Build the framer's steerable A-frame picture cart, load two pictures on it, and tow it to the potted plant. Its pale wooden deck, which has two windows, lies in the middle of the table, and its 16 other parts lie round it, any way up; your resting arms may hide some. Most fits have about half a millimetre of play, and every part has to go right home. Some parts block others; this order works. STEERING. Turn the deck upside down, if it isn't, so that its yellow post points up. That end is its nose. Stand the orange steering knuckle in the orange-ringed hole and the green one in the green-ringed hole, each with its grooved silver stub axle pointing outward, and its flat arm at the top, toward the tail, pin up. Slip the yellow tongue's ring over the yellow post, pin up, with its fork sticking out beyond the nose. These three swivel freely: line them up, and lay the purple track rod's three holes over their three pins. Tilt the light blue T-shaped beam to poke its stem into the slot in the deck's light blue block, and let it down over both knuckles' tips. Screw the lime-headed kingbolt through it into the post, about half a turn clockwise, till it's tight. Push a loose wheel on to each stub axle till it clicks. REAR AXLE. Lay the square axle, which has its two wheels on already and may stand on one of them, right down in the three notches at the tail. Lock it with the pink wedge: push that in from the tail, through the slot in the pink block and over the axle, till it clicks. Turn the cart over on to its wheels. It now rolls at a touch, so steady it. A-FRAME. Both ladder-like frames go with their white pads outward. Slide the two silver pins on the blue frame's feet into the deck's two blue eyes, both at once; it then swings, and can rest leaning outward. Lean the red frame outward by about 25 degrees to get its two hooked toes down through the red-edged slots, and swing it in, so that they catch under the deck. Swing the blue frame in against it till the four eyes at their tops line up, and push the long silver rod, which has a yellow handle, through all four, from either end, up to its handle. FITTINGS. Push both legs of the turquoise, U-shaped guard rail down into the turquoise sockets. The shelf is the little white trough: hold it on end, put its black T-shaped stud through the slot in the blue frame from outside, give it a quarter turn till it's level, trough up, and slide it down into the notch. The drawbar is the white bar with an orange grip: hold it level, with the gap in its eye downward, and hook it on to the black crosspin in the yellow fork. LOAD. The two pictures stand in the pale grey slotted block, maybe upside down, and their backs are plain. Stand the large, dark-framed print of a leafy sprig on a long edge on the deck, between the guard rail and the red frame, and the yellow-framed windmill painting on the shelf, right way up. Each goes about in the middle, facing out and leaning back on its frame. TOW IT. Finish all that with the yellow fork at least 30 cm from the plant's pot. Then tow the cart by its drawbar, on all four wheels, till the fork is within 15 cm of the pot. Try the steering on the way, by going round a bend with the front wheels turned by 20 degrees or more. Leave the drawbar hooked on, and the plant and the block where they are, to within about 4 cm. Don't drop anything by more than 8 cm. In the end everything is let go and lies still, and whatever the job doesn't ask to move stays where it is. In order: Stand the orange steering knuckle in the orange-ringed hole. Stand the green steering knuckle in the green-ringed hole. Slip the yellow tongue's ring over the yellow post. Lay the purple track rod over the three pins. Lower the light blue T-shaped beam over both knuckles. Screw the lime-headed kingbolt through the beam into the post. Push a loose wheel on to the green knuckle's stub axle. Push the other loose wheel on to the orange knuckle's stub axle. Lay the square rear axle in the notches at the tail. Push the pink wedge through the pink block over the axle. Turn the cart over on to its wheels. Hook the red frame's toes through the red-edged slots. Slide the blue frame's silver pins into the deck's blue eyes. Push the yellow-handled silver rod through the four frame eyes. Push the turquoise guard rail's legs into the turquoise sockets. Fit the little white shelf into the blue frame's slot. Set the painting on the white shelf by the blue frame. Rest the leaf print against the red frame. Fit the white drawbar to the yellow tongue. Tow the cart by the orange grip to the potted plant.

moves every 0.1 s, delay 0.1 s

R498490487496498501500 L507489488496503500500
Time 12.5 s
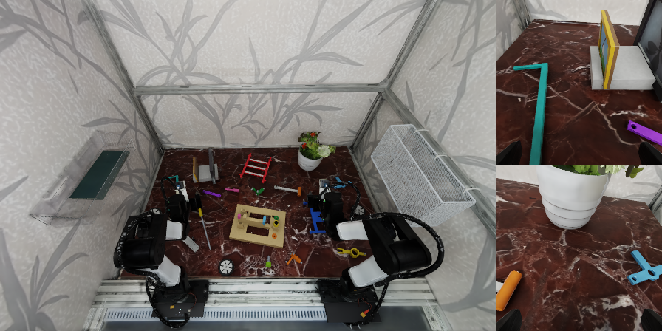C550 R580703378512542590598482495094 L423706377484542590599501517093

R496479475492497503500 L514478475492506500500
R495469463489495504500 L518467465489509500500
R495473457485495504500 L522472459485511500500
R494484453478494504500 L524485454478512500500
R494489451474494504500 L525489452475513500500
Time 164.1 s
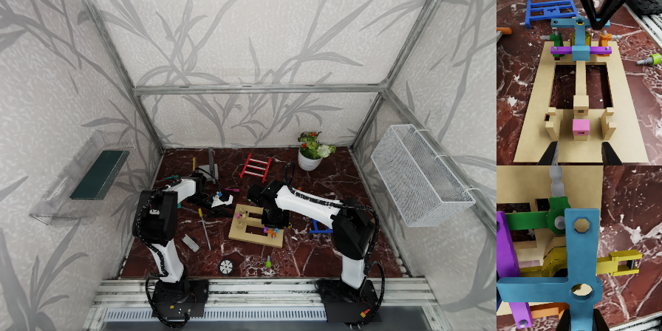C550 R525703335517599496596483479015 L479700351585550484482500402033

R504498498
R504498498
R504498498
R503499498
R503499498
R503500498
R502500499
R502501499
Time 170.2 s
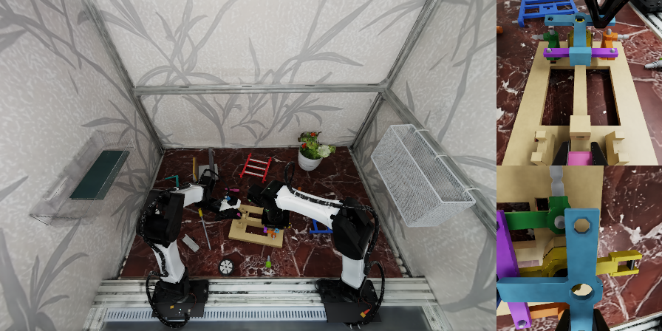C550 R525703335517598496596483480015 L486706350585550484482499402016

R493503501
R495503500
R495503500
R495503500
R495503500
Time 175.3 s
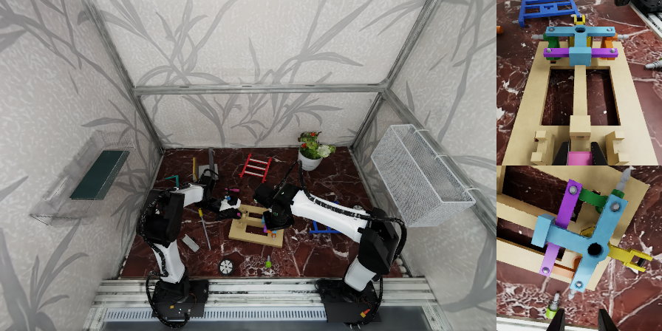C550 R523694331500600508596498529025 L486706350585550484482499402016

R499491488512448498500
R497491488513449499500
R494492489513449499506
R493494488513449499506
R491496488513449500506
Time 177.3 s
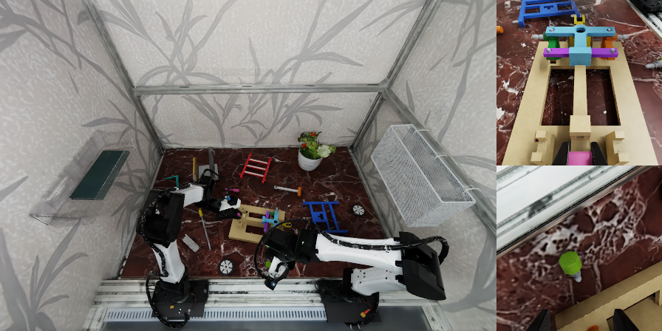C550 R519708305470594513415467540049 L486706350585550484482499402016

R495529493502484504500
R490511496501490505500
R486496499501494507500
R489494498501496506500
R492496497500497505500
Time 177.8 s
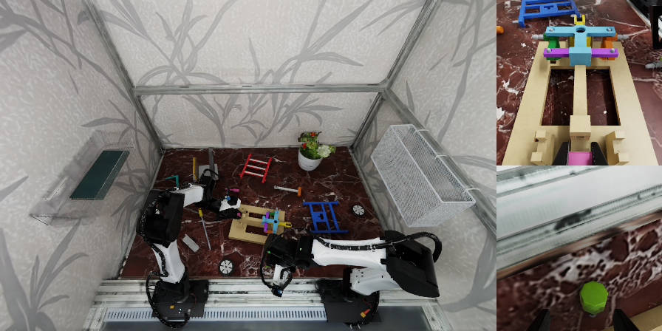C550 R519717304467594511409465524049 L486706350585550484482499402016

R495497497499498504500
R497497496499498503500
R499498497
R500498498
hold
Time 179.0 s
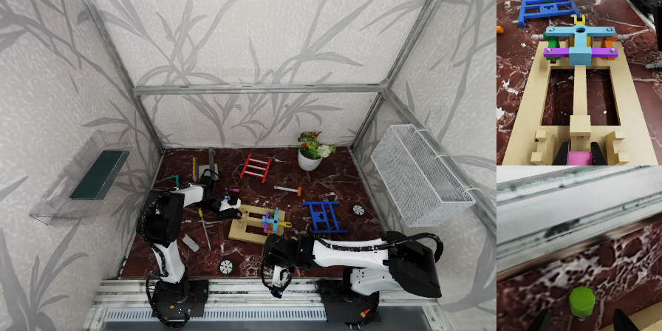C550 R517716302463592509410462521049 L486706350585550484482499402016

R497511502
R498512503
R498512503500501498492
R498510503500501498492
R499508502500501498489
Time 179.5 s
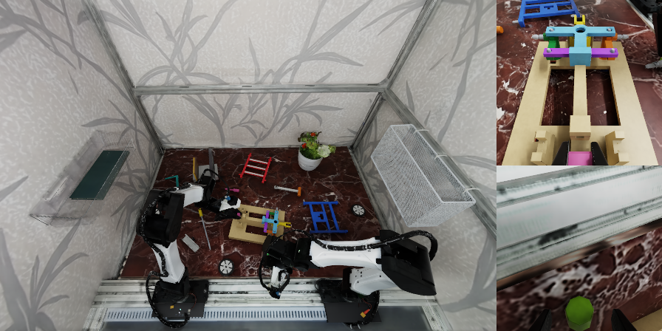C550 R516719302463593509410462521042 L486706350585550484482499402016

R500506502500501499493
R500505502
R501505502
R501504502
R501504502
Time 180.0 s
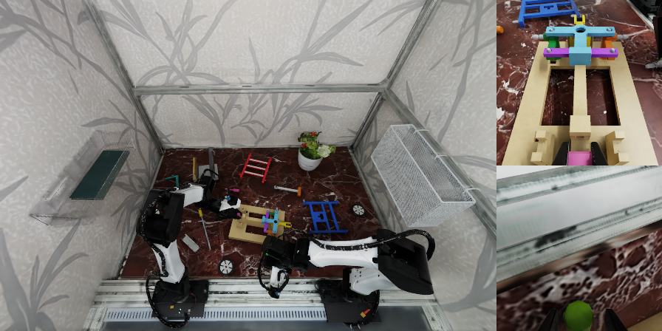C550 R515719303463592509410462521036 L486706350585550484482499402016

R501503502
R501501502
hold
hold
R500500501501500499492
R500500501501500499492
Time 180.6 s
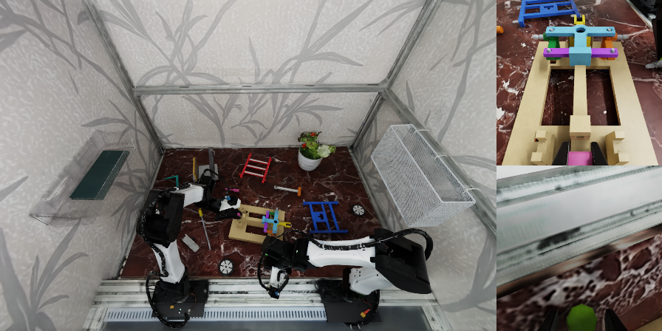C550 R516720303464593508410463521033 L486706350585550484482499402016

R500500501501500500484
R500499501501501500484
R500499501500500500486
R500499501500500500487
R500499500500500500492
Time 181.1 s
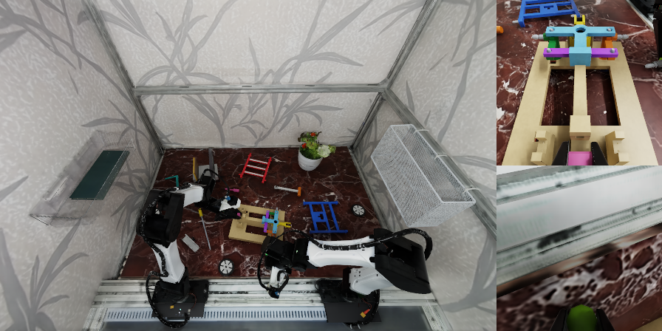C550 R516720303464593509409463521021 L486706350585550484482499402016

R499499499500500500492
R499499500500500500492
hold
R499499501
R498499500
R498499500
R498499500
R498499501
R499499501
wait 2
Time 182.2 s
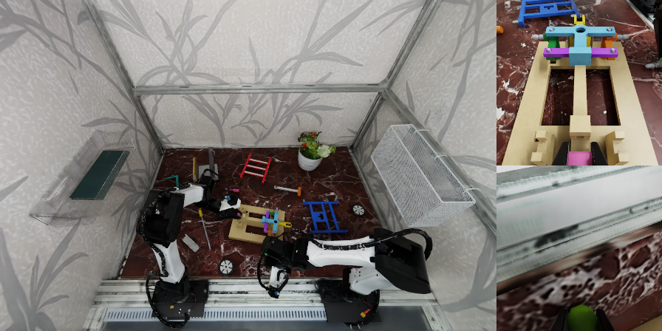C550 R515720303464593509410463521021 L486706350585550484482499402016

hold
R500485500499501501490
R499470500
R495451507493510507490
R493440513487519513490
R496445519480527517490
R497452518476529519490
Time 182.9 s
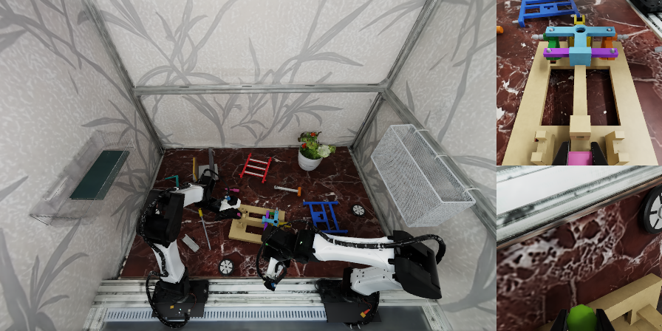C550 R512703309455589511419454537021 L486706350585550484482499402016

R497460517473529520490
R494460518472529523490
R493459521472528526490
R493457523473527529490
R495458526474526532490
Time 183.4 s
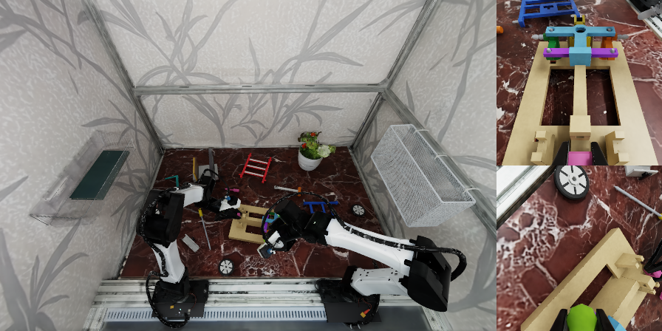C550 R513691321438578508456457579021 L486706350585550484482499402016

R496460527474525534490
R503469527474522535490
R508477526473520535490
R516487526474518537490
R520493525475516539490
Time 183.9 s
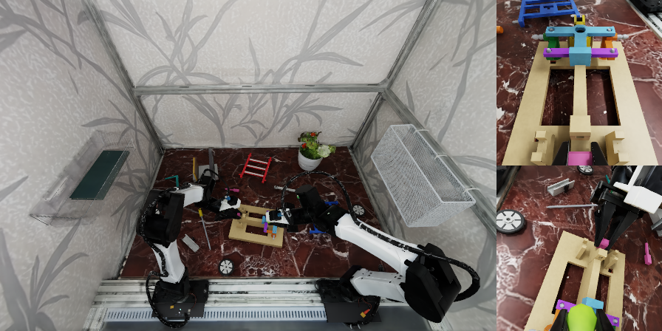C550 R516684334419557515500475597021 L486706350585550484482499402016

R517505517481510534490
R512513511487505529490
R502510503496500521490
R497504499503497515490
R495493498507496510490
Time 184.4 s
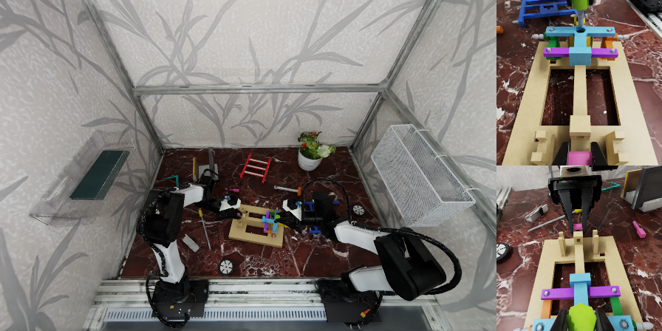C550 R524694342408534520523505597021 L486706350585550484482499402016

R497492497506497506490
R498491496505497505490
R499493495503497504490
R499495494502497503490
R500498494501497502490
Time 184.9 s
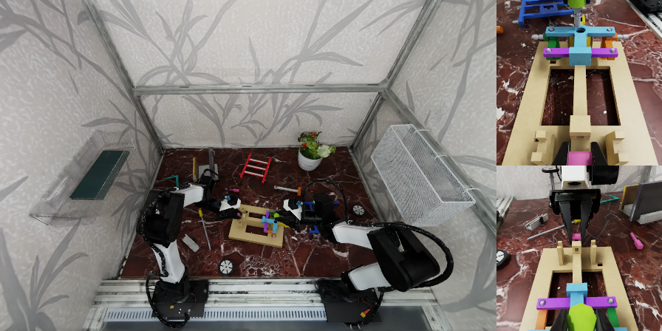C550 R523693342407529520522502598021 L486706350585550484482499402016

R500499495
R500499496
R500499498
hold
hold
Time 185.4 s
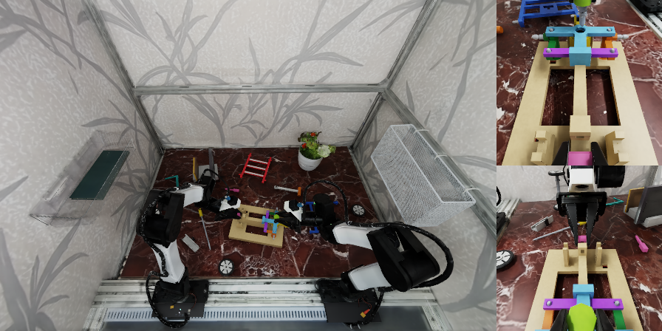C550 R523692341406528518519502598021 L486706350585550484482499402016

hold
R501502502501501501490
R502504503501501503490
R502505503
R501504502
hold
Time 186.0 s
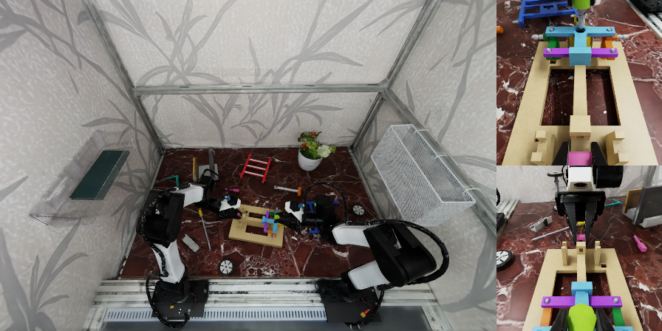C550 R524694341405526519520502598021 L486706350585550484482499402016

hold
hold
R500505501
R500508501
R500509500
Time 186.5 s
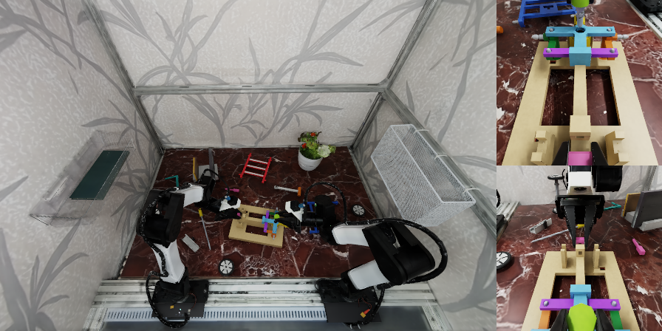C550 R523694342405525519520501598021 L486706350585550484482499402016

R500509500
R500508501
R500507501
R500508501
R500508501
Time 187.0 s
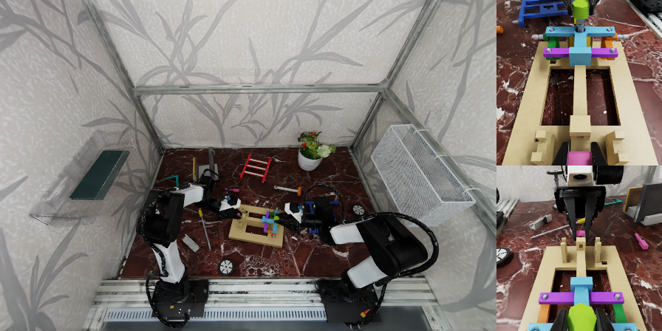C550 R523697341405525519520502598021 L486706350585550484482499402016

R500507501
R500507501
R500509501
R500509501
R500506501
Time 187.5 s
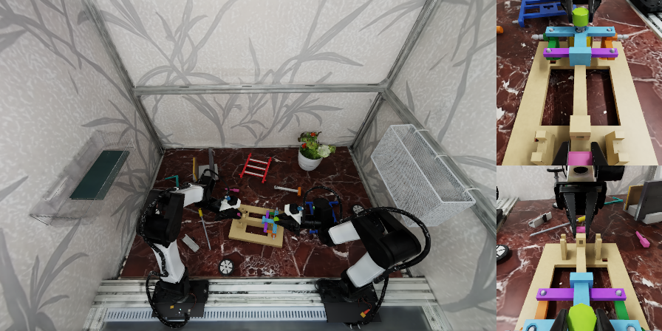C550 R523700341405525519520502598021 L486706350585550484482499402016

R500503500
R500502500
R501503501
R500503501
R500503501
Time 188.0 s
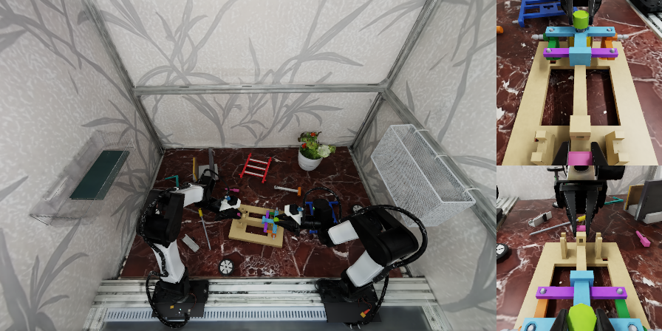C550 R523700341405524519520501598021 L486706350585550484482499402016

R500502501
R500502501
R500502501
R500502501
R501502501
R501502501
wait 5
R500501500
R500500500500500500490
R500500500500500500524
R500499500500500500524
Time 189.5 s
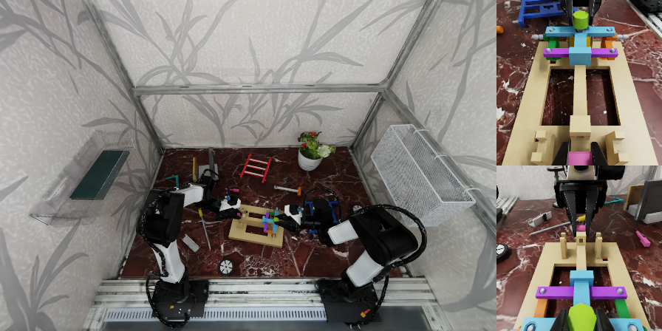C550 R523700341405524519520501598024 L486706350585550484482499402016

R500499500501500500516
R500495499
R499494499503499501500
R499494499503499502500
R499494499503499502500
R499494499503499502500
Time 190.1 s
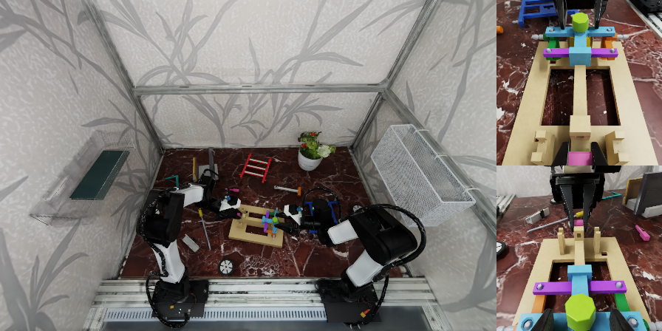C550 R524701342405526520521503598043 L486706350585550484482499402016

R499494498505491486500
R498494498507484470500
R498494498510478457500
R502508490507475447500
R507526478502473436500
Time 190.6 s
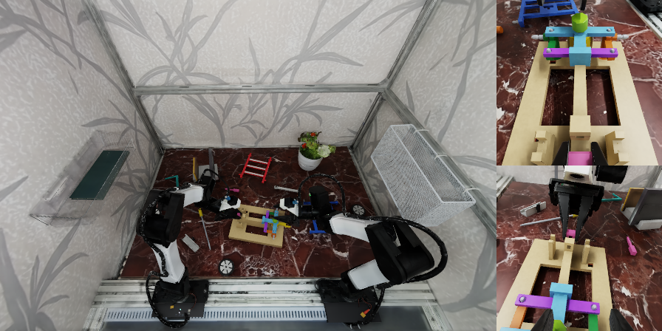C550 R521693348411542516510484598043 L486706350585550484482499402016

R512529474503471430500
R517527474504469427500
R524526474505469426500
R533525475505472428500
R540523478505475431500
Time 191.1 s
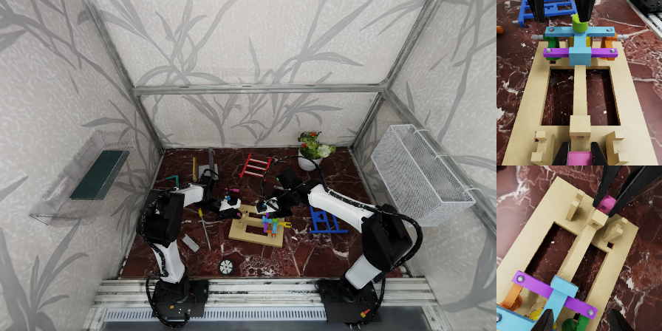C550 R515697346458591504464480591043 L486706350585550484482499402016

R540516483502484449500
R534509488500491467500
R531503491498496480500
R521500495498498488500
R513499496498498492500
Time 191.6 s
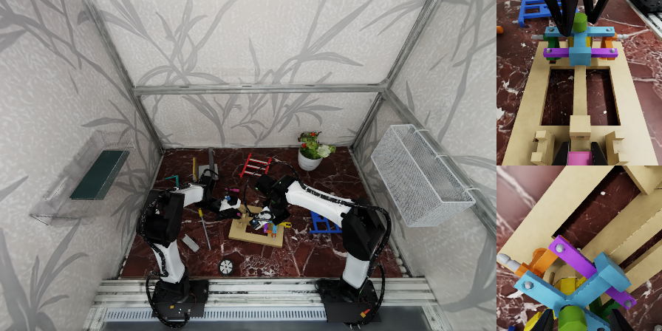C550 R523701342497600504447495584043 L486706350585550484482499402016

R509499497498499495500
R506499497498499496500
R504501497498499497500
R502501498
hold
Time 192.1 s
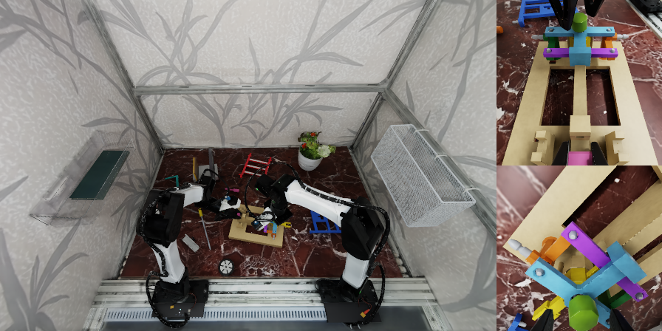C550 R525701341502600502445499584043 L486706350585550484482499402016

hold
hold
hold
R498503501500507501492
R498506501499513502492
R498507501499515502495
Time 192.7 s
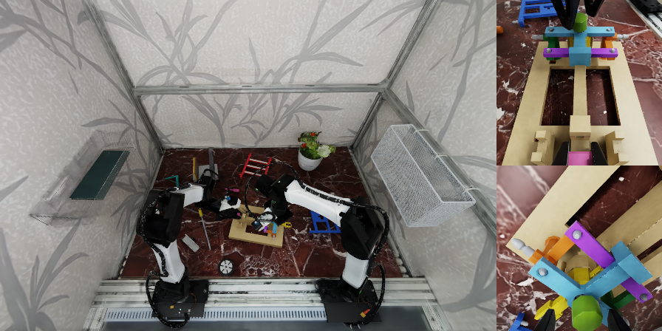C550 R525701341502600502446500584039 L486706350585550484482499402016

R498506501499512502500
R498505500499508502500
R498505499499505501500
R498505499499504501500
R498505499499503501500
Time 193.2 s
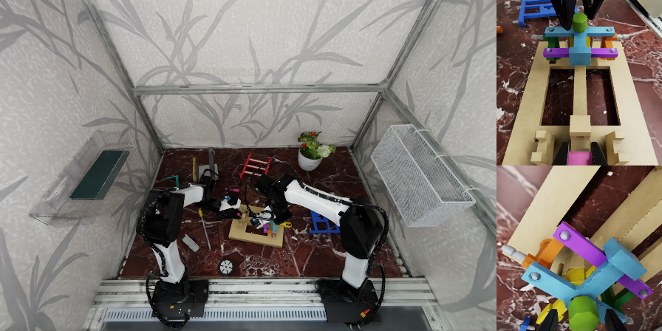C550 R525702342502600502455500589036 L486706350585550484482499402016

R499504498
R499503498
R500502498
hold
hold
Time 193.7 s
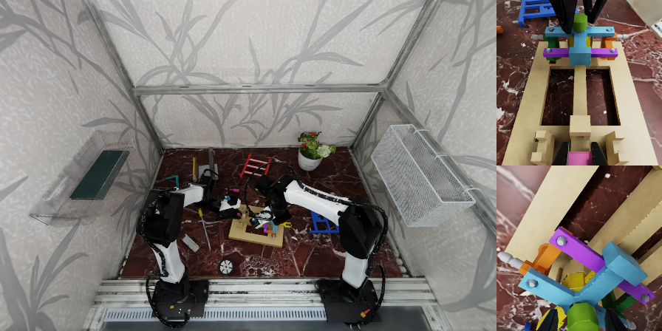C550 R524703342501600501457500590036 L486706350585550484482499402016

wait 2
R501500500500500500491
R501500500500500500491
R500500500500500500482
R500499500500500500482
R500499500500500500485
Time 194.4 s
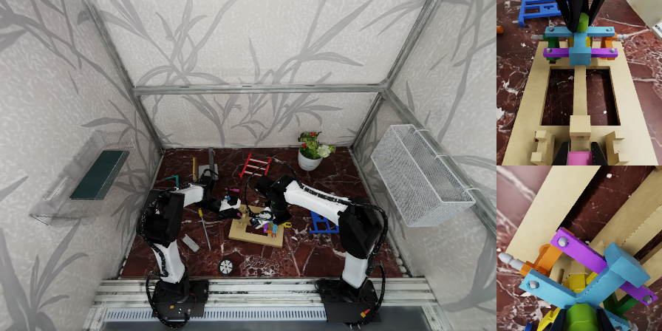C550 R525703341501600501457500590021 L486706350585550484482499402016

R500499500500500500486
R500499500500500500491
R500499500500500500491
R500499500500500500491
hold
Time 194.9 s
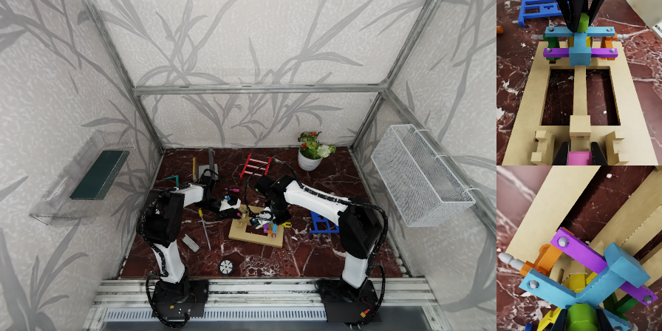C550 R525703341501600501457500590020 L486706350585550484482499402016

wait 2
R500500501500515500490
R500501501500531500490
R500501501500543500490
R500501501500550500490
R500502501500553500490
R500502501500555500490
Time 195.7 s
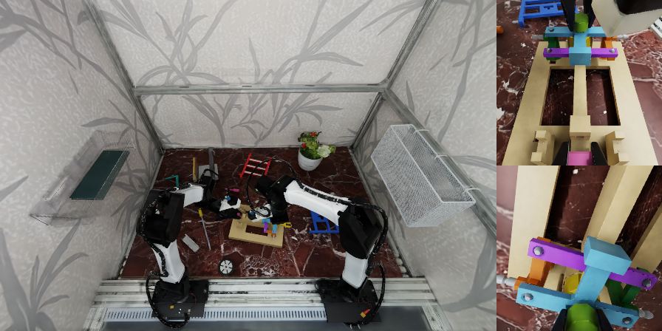C550 R524703341502600500494500600020 L486706350585550484482499402016

R500502501499556500490
R500502500499557500490
R500502501499557500490
R500503501499557500490
R500503500500556500490
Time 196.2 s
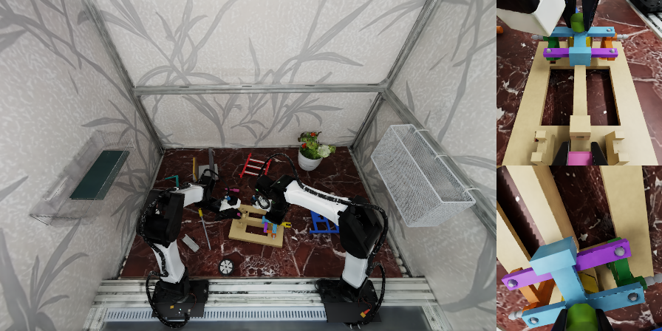C550 R524703342501600499557500582020 L486706350585550484482499402016

R500503500500557500490
R500503500500557500490
R500503500500556500490
R500503500500556501490
R500503500500556501490
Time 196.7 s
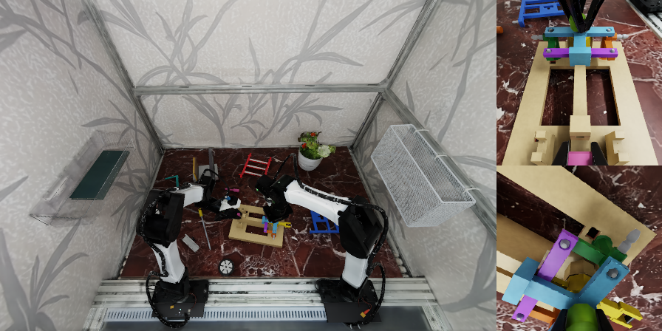C550 R524703343501600498597500522020 L486706350585550484482499402016

R500503499500557501490
R500503499500557501490
R499503499500557501490
R499502499500557501490
R500502499500557501490
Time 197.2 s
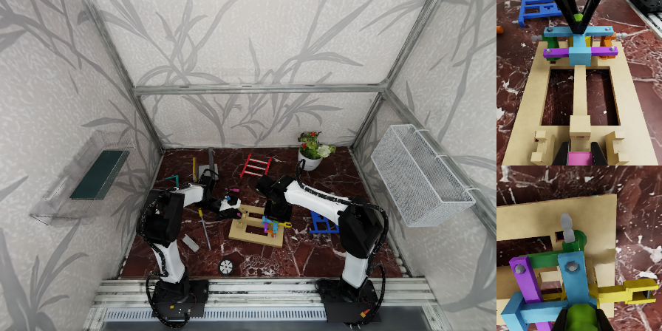C550 R524704343500600498591499458020 L486706350585550484482499402016

R500502499500558501490
R500502499501558500490
R500502499501557500490
R500502499501542500490
R501502500501528500490
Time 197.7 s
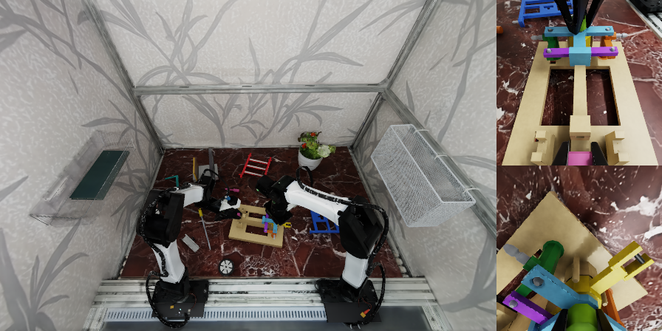C550 R525704343499600498548499412020 L486706350585550484482499402016

R502502500501516500490
R502502500501510500490
R501502500501507500490
R501502499501505500490
R501502500501503500490
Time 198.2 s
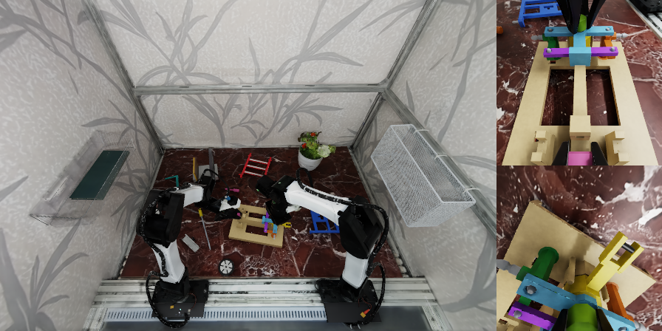C550 R525704343498600499537499407020 L486706350585550484482499402016

R501502500
R501502500
R501502500
R501501500501500500526
R500500500500500500526
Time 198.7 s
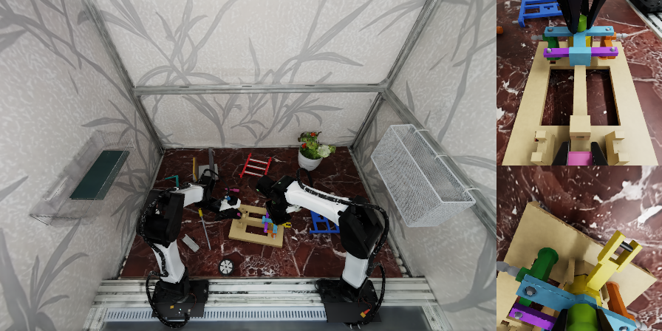C550 R525704343498600498535499406023 L486706350585550484482499402016

R501499501500499500517
R501499502
R501499502502476499500
R500498502502453499500
R500498502503434499500
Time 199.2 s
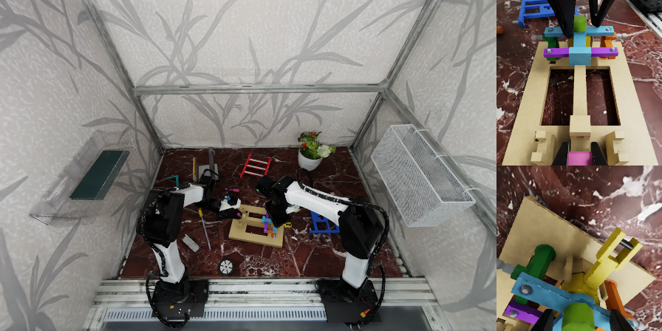C550 R524704343497600497546499411044 L486706350585550484482499402016

R501498502503425499500
R501498502503420499500
R501498503503417498500
R501498503503415498500
R502498503503415498500
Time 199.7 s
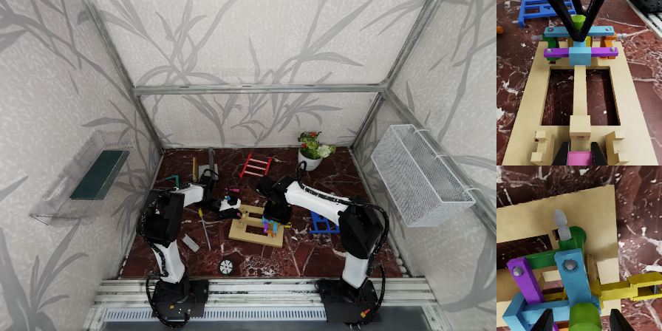C550 R524704342498600497596501471044 L486706350585550484482499402016

R501498503504415498500
R501498504504415498500
R501498504504414498500
R501498503504414498500
R501498503504414498500
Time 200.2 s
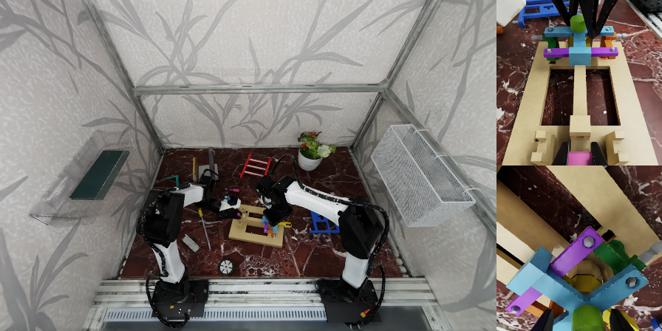C550 R524704341500600497571502570044 L486706350585550484482499402016

R501498503503414498500
R499498503503414499500
R495498504503413501500
R491498504502436503500
R487498504501458505500
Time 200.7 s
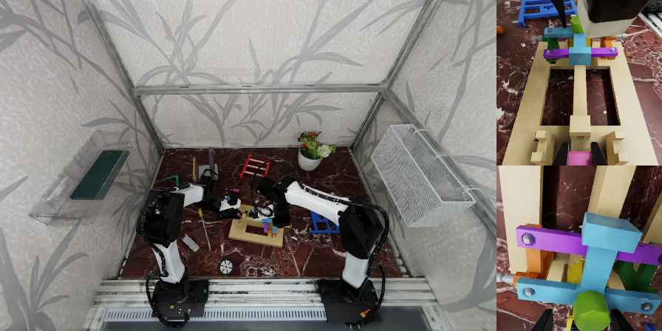C550 R528704341507600499494501600044 L486706350585550484482499402016

R486498503501476505500
R491498500501485503500
R493498500501490502500
R494498500500493502500
R495498499500495501500
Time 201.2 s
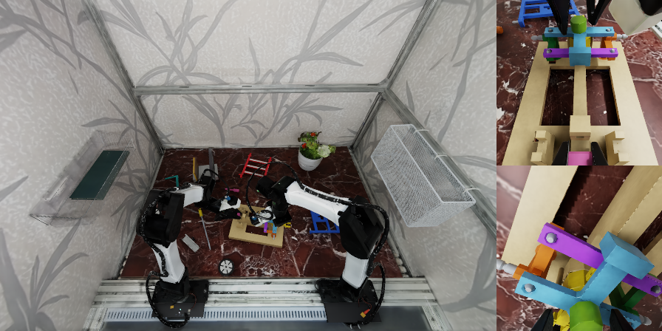C550 R526704342503600501468500595044 L486706350585550484482499402016

R497498500
R498498501
R498498502
R499498502
hold
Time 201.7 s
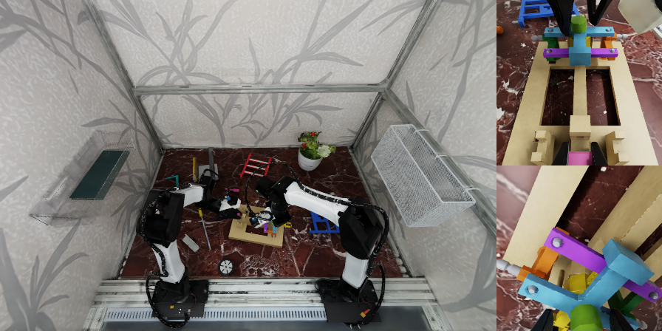C550 R525704341502600502464499593044 L486706350585550484482499402016

hold
hold
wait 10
R500501500500501500491
R500500500500501500491
R500501500500500500482
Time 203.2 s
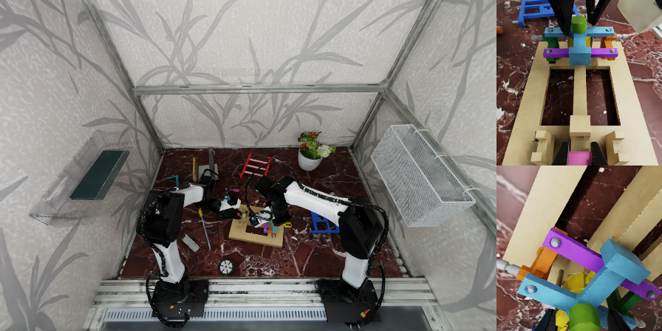C550 R525703341502600501465499594036 L486706350585550484482499402016

R500500500500500500482
R500500500500500500482
R500500500500500500486
R500500500500500500486
R500500500500500500491
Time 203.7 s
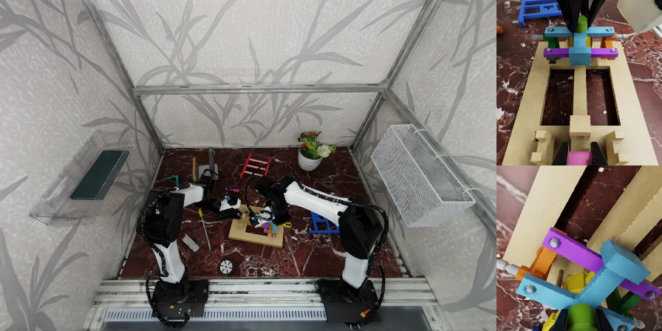C550 R525703341502600501465499594020 L486706350585550484482499402016

R500500500500500500491
R500500500500500500491
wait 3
R500501500500508500490
R500501500500515500490
R500501500500521500490
